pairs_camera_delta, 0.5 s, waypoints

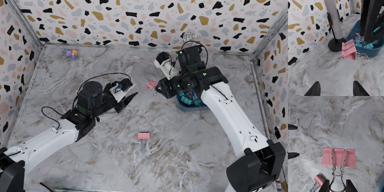R 60 -32 763, -54 9 84, 75 -41 52, 20. L -47 -25 766, 71 -40 58, 58 81 -14, 45. Camera 873, 2 -46 -89

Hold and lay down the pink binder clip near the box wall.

R: position x=-18 y=-12 z=-6 rotation rx=+3.9 ry=-4.7 rz=-2.0 grip=-6 | L: position x=+6 y=-9 z=-8 rotation rx=+1.8 ry=+0.9 rz=-1.4 grip=-1
